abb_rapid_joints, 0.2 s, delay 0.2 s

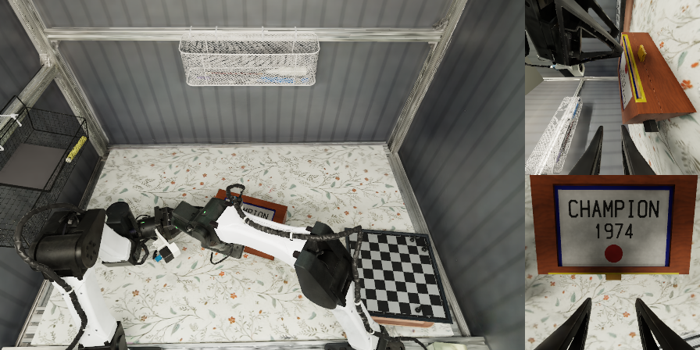R joints 59 122 107 -70 22 78, 268 36 112, 35 -12 -93, -32 -95 0, 60. L joints 3 114 34 74 78 96, 347 159 116, 26 -97 -3, -2 3 -100, 25. Camera -122 -49 882, 63 -1 -77, -2 -100 0
T_ROB_R: MoveAbsJ [59.3,121.8,106.8,-70.5,21.6,77.9], vmax, fine, tool0;
T_ROB_R: g_MoveTo 60.0;
T_ROB_L: MoveAbsJ [3.5,114.2,34.1,73.9,78.1,95.7], vmax, fine, tool0;
T_ROB_L: g_MoveTo 25.1;

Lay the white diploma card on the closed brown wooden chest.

Stop;
